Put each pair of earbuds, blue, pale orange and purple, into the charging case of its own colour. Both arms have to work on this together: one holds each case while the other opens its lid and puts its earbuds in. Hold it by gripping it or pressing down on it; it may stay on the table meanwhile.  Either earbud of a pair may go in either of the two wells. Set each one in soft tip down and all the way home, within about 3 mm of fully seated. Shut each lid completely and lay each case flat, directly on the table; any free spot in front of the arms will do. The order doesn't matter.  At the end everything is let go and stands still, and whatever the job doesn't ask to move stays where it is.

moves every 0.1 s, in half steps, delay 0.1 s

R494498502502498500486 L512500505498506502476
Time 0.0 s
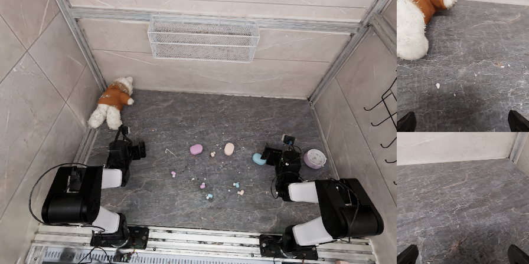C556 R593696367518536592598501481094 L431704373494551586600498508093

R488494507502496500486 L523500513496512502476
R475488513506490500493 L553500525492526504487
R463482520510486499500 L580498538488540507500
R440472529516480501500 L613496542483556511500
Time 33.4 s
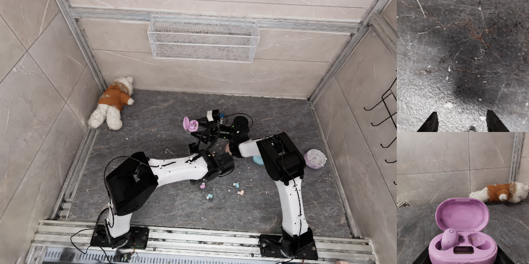C556 R499679377401494511511507599059 L505707337484591538593501537049

L536500424
L523498441
L504498470
L497498490
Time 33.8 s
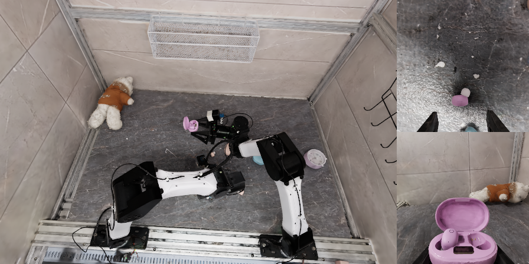C556 R499679377401494511511507599059 L512707325486591539594501533049

L496498498
L496498500
L496498500
L498498500
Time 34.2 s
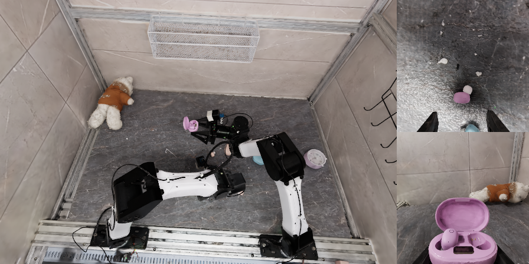C556 R499679377401494511511507599059 L512707324485591539593501536049

hold
hold
hold
hold
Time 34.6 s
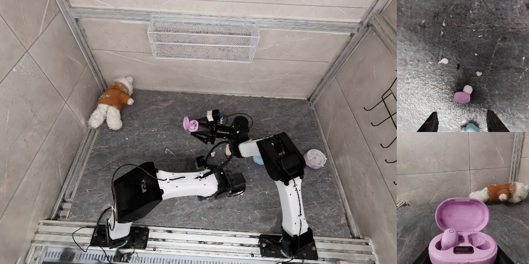C556 R499679377401494511511507599059 L512707324484591538593501536049

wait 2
L500514502500504500500
L498528506
L498542508500506500500
L495556510500508500500
L495550512500508500500
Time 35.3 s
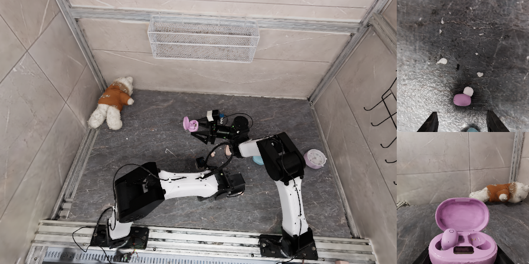C556 R499679377401494511511507599059 L512710325484591538594501535049

L499538514500508498500
L505522512502506496500
L504514508502504496500
L500510504
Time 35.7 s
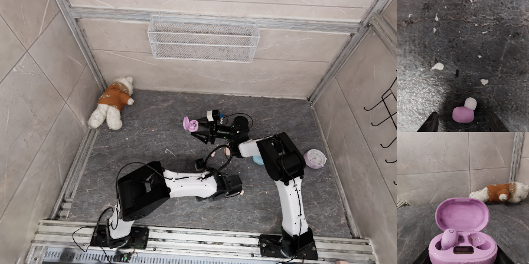C556 R499679377401494511511507599059 L511715326485591539594502533049

L498510504
L496510502
L494510502
L494508502
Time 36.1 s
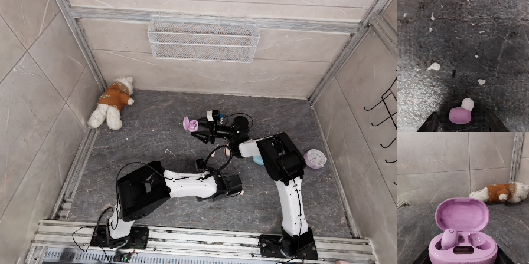C556 R499679377401494511511507599059 L512715326486591539595501533049

L498504502
hold
hold
hold
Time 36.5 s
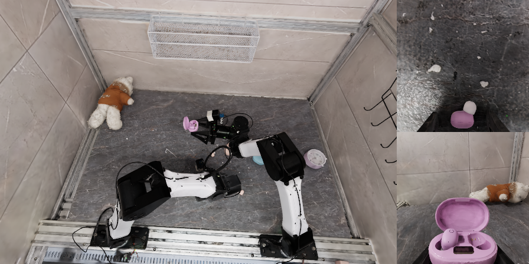C556 R499679377401494511511507599059 L511716326486591539595501532049

hold
hold
L498498500500500500467
L498500500500500500467
L498498500500500500482
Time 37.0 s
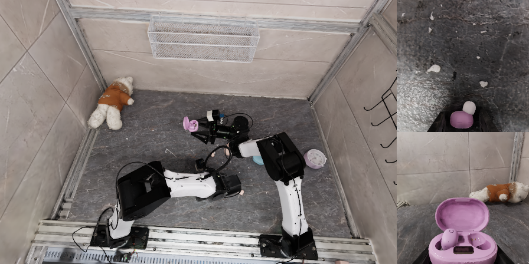C556 R499679377401494511511507599059 L511716326486591539595501532027

hold
hold
hold
L500498500500500500506
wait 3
R501504486502500498490 L500488500
R502508472502498498490 L500478500
R507516438504494494490 L498454494498500500500
R509518407508490494490 L495428488496500498500
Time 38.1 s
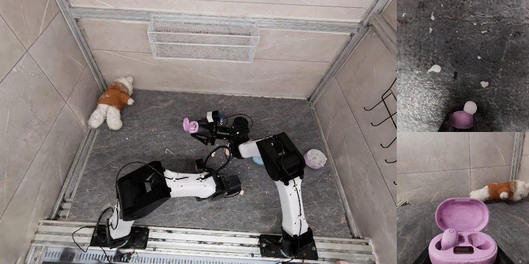C556 R499682376401495511511509599059 L511716326485591539595502532019

R512506385516486493490 L488400467490500493500
R513492377522484497490 L481384445481498489500
R513492375526480497490 L459382416471498488500
R513498375526480497490 L446386399463496490500
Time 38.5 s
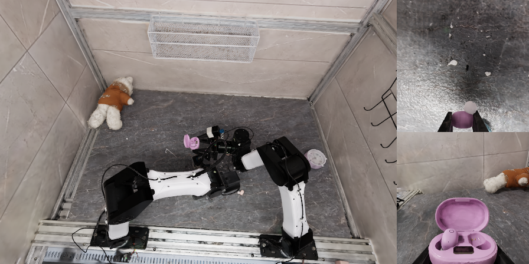C556 R501688359400501505505510599059 L508703323487593535595501532019

R507510377528476496490 L435394385453494489500
R501516380528472496490 L431400382445494489500
R496522384530468496490 L446404395433492480500
R496524384530468496490 L463404406424490470500
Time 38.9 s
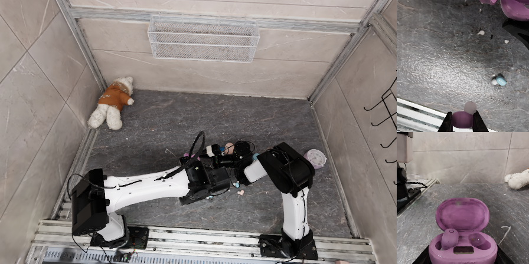C556 R501692341400505494494502600059 L499687309494598517594500533019

R503522384528468498490 L490430463422488460500
R511522381524468499490 L512456505421492454500
R516516399520472499490 L530490540437496453500
R517510415518476501490 L541514552451502455500
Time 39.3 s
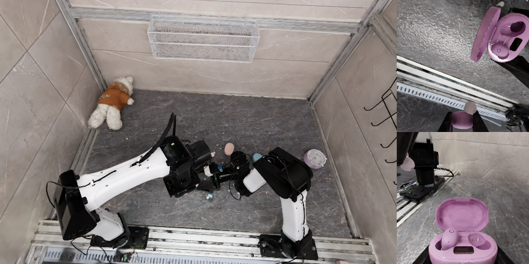C556 R500698323403510480479493597059 L494679309511598484589497545019

R515500443514482501490 L548530533470508462500
R512498459510488501490 L551536519482508465500
R511494473506492502490 L546532501490508472500
R509494479504494502490 L540528494493506480500
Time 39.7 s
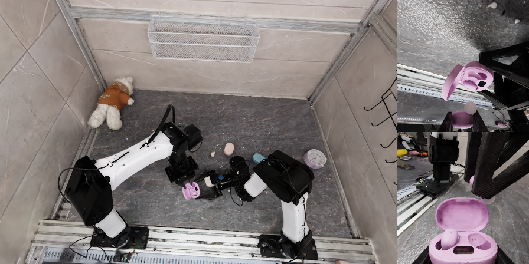C556 R501699316404511474472487595059 L497685316523592469588493547019

R509494481502494502490 L534512496497504484500
R509494483 L528504496497502488500
R507494484 L522498497497500490500
R507494484 L518496495496500492500
